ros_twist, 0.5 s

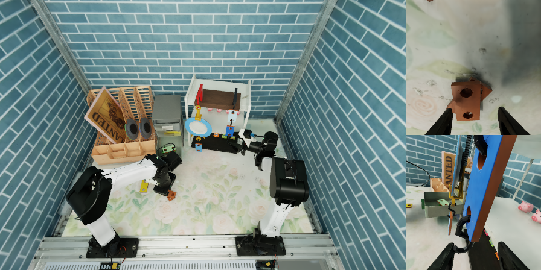R 424 -206 199, 44 90 -1, 88 -42 23, 52. L 238 100 40, 2 -3 -100, 94 -33 3, 54. Camera -128 -60 894, 64 -1 -77, -1 -100 1

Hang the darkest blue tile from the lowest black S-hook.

right_twist: {linear: {x: 0.000, y: 0.000, z: 0.000}, angular: {x: 0.00, y: 0.00, z: 0.00}}
right_gripper: {position: 0.052}
left_twist: {linear: {x: -0.004, y: 0.004, z: -0.017}, angular: {x: 0.02, y: 0.03, z: 0.00}}
left_gripper: {position: 0.054}
